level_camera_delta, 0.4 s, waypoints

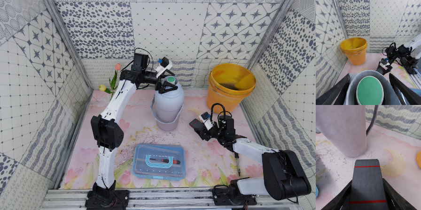R 247 788 478, -52 57 63, 77 -1 64, 53. L 80 517 570, 97 24 4, 4 1 -100, 80. Camera 885, 0 77 63, 100 0 0

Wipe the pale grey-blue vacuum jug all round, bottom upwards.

R500500500500500500488 L503499493499506497484
